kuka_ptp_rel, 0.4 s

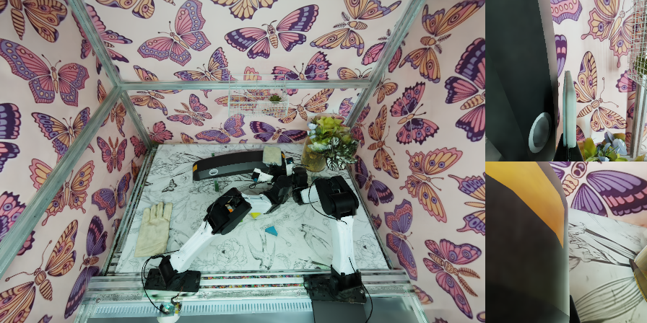R joints 15 134 64 50 5 -10, 555 -173 25, 92 15 -35, 23 -96 19, 4. L joints -52 145 98 46 -60 -83, 490 -76 144, 99 16 0, 2 -13 99, 3. Camera -118 43 898, 63 3 -77, 5 -100 1

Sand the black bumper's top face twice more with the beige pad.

R: GRIP(0.0)
L: PTP_REL {A1 4.69, A2 -13.94, A3 -25.58, A4 11.59, A5 5.20, A6 -4.26}
L: GRIP(0.0)
